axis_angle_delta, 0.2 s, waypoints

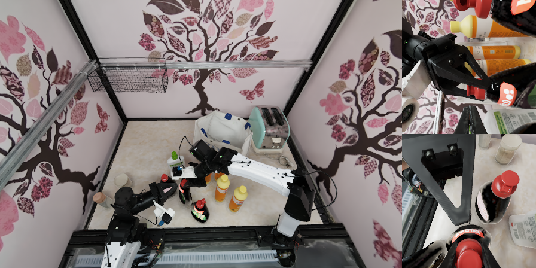R 181 109 187, -15 67 -73, 97 23 0, 26. L 162 152 208, 50 -86 -9, -4 8 -100, 0. Camera -107 49 856, 64 -2 -76, -3 -100 0

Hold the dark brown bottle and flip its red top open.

right position: 0.0 -0.4 -0.6; rotation: -0.97 0.08 -0.25 2.0; gripper: 0.0
left position: 0.9 -1.1 -0.5; rotation: 0.11 0.87 -0.48 0.6
